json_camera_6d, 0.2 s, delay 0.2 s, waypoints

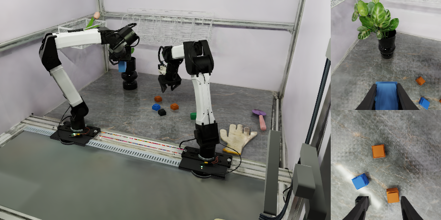R 11 -108 1468, -15 63 76, 90 -23 38, 52. L -214 -261 1398, -3 7 100, 100 3 3, 31. Camera 735, 0 -87 -49
{"right": {"position": [0.011, -0.108, 1.468], "rotation": [-0.418, -0.737, 0.532, 0.895, -0.234, 0.379], "gripper": 0.052}, "left": {"position": [-0.214, -0.261, 1.398], "rotation": [0.029, -0.997, 0.074, 0.999, 0.031, 0.027], "gripper": 0.031}}

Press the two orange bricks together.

{"right": {"position": [-0.019, -0.121, 1.512], "rotation": [-0.498, -0.710, 0.499, 0.846, -0.272, 0.458], "gripper": 0.052}, "left": {"position": [-0.244, -0.315, 1.391], "rotation": [0.046, -0.999, 0.030, 0.997, 0.044, -0.056], "gripper": 0.014}}
